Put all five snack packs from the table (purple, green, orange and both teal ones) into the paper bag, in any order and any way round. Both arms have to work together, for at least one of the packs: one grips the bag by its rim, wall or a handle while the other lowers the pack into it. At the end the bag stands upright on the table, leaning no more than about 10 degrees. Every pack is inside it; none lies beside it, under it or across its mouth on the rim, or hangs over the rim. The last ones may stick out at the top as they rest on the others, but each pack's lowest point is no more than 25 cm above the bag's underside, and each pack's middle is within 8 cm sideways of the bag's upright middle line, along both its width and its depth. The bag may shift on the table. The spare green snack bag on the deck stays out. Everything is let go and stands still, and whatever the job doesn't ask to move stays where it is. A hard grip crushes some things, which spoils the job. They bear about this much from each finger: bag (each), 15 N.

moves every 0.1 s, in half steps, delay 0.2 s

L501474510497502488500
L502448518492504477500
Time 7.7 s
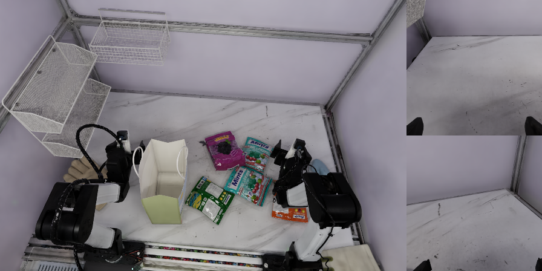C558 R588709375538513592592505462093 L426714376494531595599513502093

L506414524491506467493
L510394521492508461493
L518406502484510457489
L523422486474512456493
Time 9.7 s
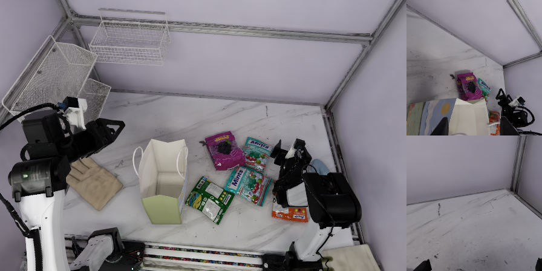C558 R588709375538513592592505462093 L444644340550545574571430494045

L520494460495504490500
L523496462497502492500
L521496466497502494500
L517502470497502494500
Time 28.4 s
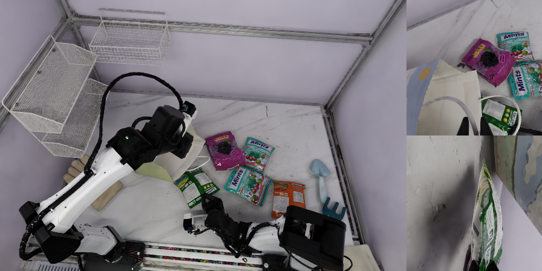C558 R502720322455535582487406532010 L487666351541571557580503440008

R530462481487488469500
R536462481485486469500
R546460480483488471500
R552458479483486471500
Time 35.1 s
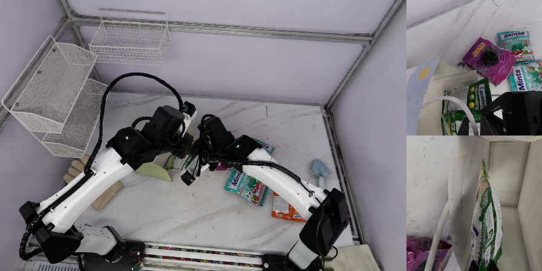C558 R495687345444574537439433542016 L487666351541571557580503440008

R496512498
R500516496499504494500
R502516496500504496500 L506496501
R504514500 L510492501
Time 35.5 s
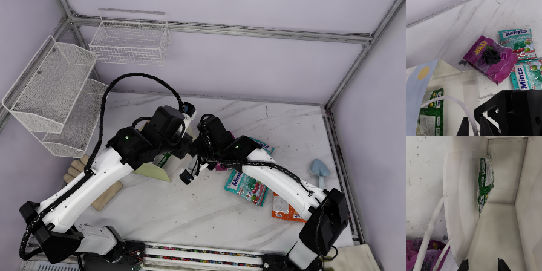C558 R494686345443573538440432541027 L486667351539572557580504440008

R504516500 L510492501
R504514498 L508492501
R504510498 L506492503
R502506498 L506492503
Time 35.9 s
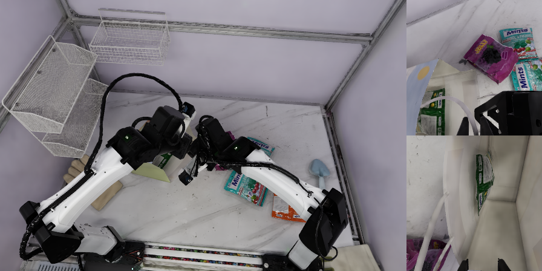C558 R494687345445573539440432542027 L486667351539573557580503440008

L506492503
L506492503
L506492503
L506492503
L506492503
L504494504
L504494504
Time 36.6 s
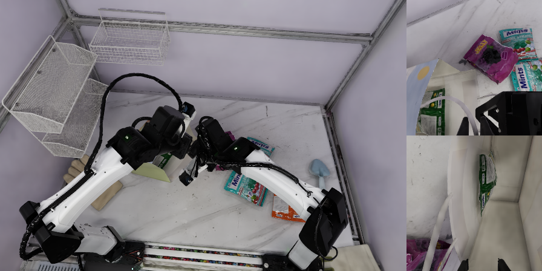C558 R494688345445574539439433542027 L486667351539572557580503440008

L504494502
L502496502
L500496502
hold
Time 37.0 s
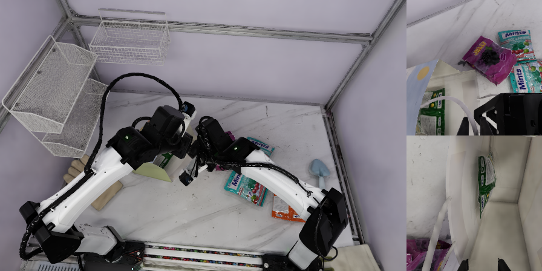C558 R494688345445574539439433542027 L486667351540572557580502440008

hold
R517480486
R534458475
R559434460
R576408449
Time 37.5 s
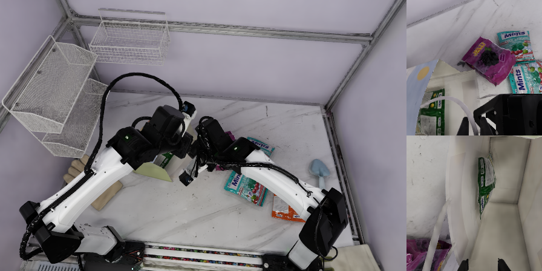C558 R494688344446575539439433543027 L487667351541572557580502440008

R586406448500502502500
R590422454496504498500
R579444465494506497500
R582470474487512495500
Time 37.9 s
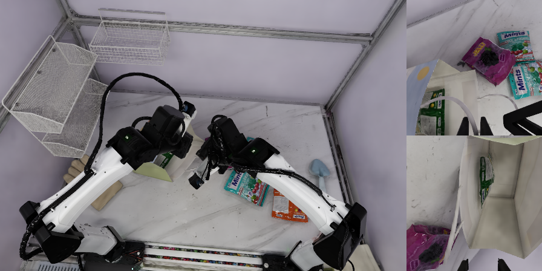C558 R503678338445574539440433543027 L487667351541572557580502440008

R589488480486520495500
R577492483487518495500
R575510485484524495507
R575528487479528494507
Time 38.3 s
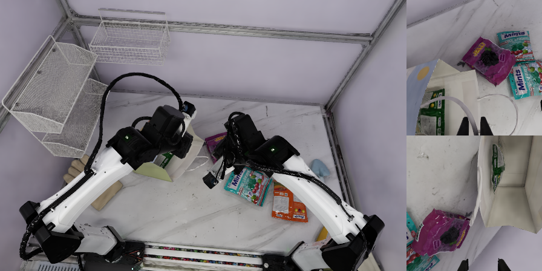C558 R517674336451578539441438552027 L487667351541572557580502440008

R572534491479528494500
R574534491479530494506
R575532489481532494506
R571528489484530495500
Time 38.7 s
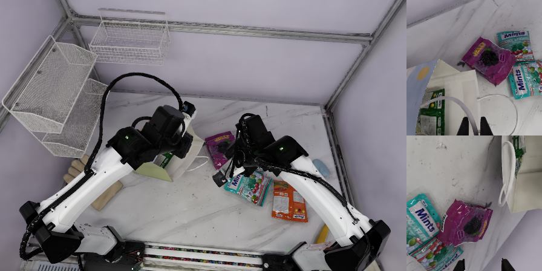C558 R526680335459584536446446565036 L487667351541572557580502440008

R577530487483530494508
R581530486483530494508
R583530484485530493505
R585530480483530492510
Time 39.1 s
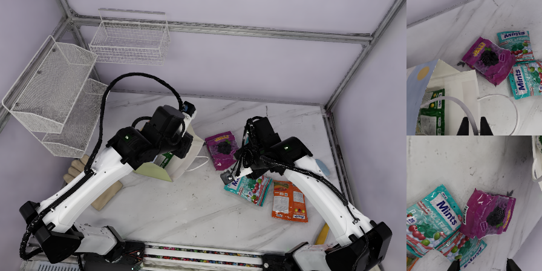C558 R536687335467588533455455577046 L487667351541572557580502440008

R586528478483528492510
R588528478483528492505
R590532474483530490508
R590532472481530490508
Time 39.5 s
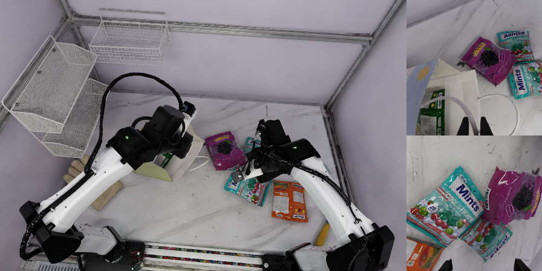C558 R548693333475592529466463587055 L487667351541572557580502440008

R580526473483528490500
R580526471481532490500
R581530466479534490500
R569524467481528492500
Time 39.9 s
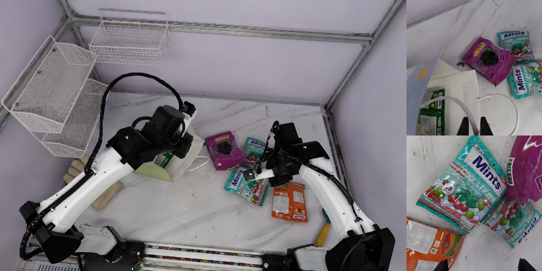C558 R558698332482595526477471593063 L487667351541572557580502440008

R569528466481530490500
R571534461479534490500
R561530464479530492500
R561536462479530492500
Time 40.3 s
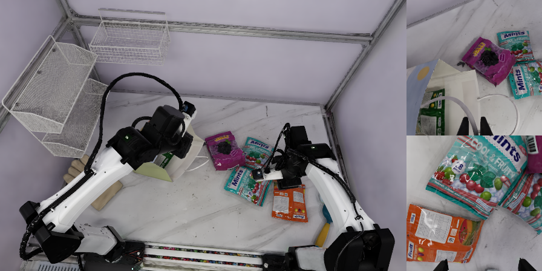C558 R567702330489597520491479597063 L487667351541572557580502440008

R557538463479530492500
R555542461477528492500
R545540468481524492500
R534534475487518493500
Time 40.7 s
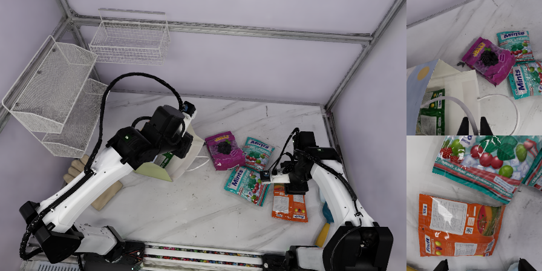C558 R576708325494599513506488599063 L487667351541571557580502440008

R528530477489516495500
R524524480491514495500
R521520484491512495500
R519518484492510497500
